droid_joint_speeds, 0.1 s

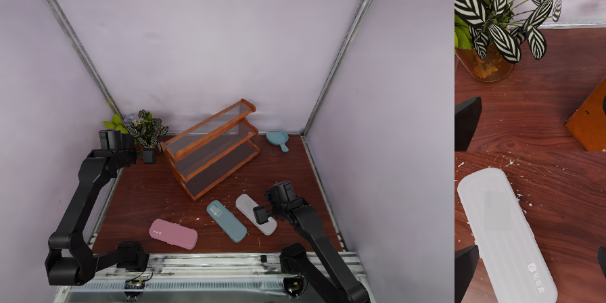R joints 20 43 40 -55 0 1, 189 -237 142, 49 18 -85, 33 -94 -1, 85. L joints 0 71 76 -46 0 1, 355 306 298, 76 0 -65, -1 -100 -1, 86. Camera -118 -68 878, 63 2 -77, 1 -100 -1

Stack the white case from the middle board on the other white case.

done
